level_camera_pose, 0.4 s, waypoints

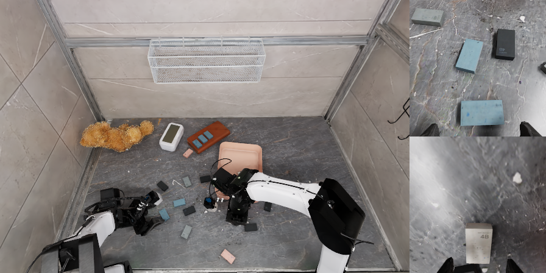R 108 843 338, 0 100 -1, 21 1 98, 44. L -180 843 353, 66 65 39, 51 -1 -86, 65. Camera 885, 0 76 65, 100 1 0
R527711335500600499521501598044 L455711338566565539551499414065

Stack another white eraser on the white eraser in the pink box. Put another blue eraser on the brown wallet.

R527715334500600499523501597044 L457716339564565541555499416065
